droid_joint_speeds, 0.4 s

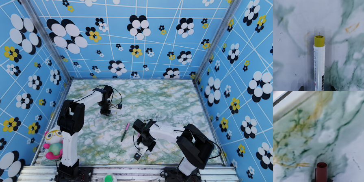R joints 50 94 49 -47 -11 -98, 140 -96 14, -15 11 -98, 56 83 0, 12. L joints -18 124 92 -56 0 64, 391 173 15, 1 0 -100, -99 -12 -1, 34. Camera -100 -45 895, 62 0 -78, 1 -100 0

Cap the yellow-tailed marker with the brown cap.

[0.00, -0.06, 0.01, -0.06, 0.00, -0.01, 1.00, 0.00, -0.02, -0.02, 0.02, -0.01, -0.02, 1.00]
